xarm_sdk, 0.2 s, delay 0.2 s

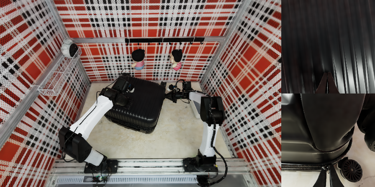R 484 -149 104, 27 86 -43, 95 -30 0, 8. L 324 136 232, 38 -24 -89, -46 -89 5, 0. Camera -121 55 878, 64 0 -77, -1 -100 -1
right.set_servo_cartesian([483.8, -148.8, 103.6, 179.8, -64.4, 72.5])
right.set_gripper_position(75)
left.set_servo_cartesian([323.7, 136.4, 231.8, 177.1, -27.0, -26.0])
left.set_gripper_position(0)

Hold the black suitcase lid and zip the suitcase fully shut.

right.set_servo_cartesian([492.3, -140.5, 99.8, 183.8, -68.0, 72.7])
right.set_gripper_position(0)
left.set_servo_cartesian([312.8, 149.9, 207.7, 179.4, -20.2, -26.2])
left.set_gripper_position(5)
